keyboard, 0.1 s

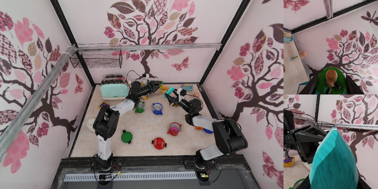R 185 594 522, -72 -23 65, 69 -16 71, 58. L 119 568 573, 91 -11 40, 5 -93 -36, 44. Camera 879, -1 76 65, 100 1 0

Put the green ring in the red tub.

R> d1 w1 i4 e2 l3 x41 L> f2 k1 x44
